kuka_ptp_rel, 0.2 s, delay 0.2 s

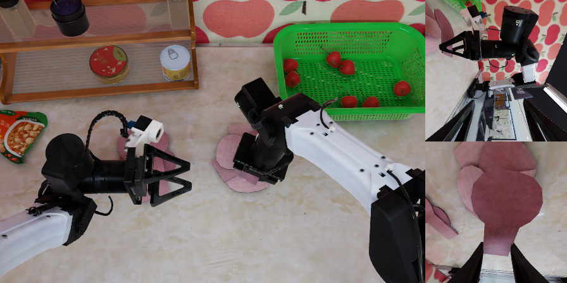R joints 30 113 89 -58 -8 51, 339 -80 84, 4 18 -98, -35 -92 -19, 43. L joints -17 91 35 56 73 -90, 272 51 221, 0 -100 0, 1 0 100, 78. Camera 0 1 848, 48 0 -88, -1 -100 0

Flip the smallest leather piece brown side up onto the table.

R: PTP_REL {A1 -1.23, A2 -7.44, A3 -14.75, A4 17.49, A5 -9.83, A6 6.57}
R: GRIP(32.2)
L: GRIP(77.6)
